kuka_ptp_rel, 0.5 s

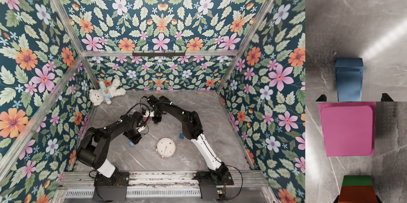R joints 41 147 135 -72 -3 -39, 391 34 34, 3 10 -99, 98 -19 1, 31. L joints -25 91 54 -53 1 15, 229 193 49, -2 0 -100, -65 -76 1, 60. Camera -118 62 886, 64 0 -77, -1 -100 0

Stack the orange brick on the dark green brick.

R: PTP_REL {A1 0.09, A2 -0.20, A3 -0.44, A4 0.84, A5 0.32, A6 0.16}
R: GRIP(0.0)
L: PTP_REL {A1 0.02, A2 0.07, A3 0.13, A4 -0.02, A5 -0.06, A6 -0.03}
L: GRIP(60.3)
